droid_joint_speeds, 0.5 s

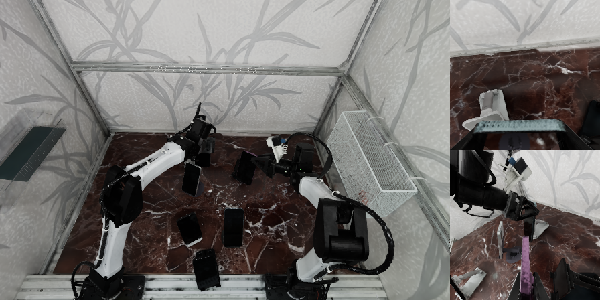R joints -4 92 52 12 -64 -5, 397 -181 218, 45 87 -20, 80 -49 -34, 11. L joints -33 125 109 -29 -18 -19, 522 29 173, 73 -10 -68, -12 -99 1, 71. Camera -116 -47 886, 64 -2 -77, 0 -100 2

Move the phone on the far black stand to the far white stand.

[0.07, 0.30, -0.05, 0.63, 0.20, 0.34, 1.00, 0.14, 0.00, -0.04, -0.05, -0.15, -0.19, 0.39]
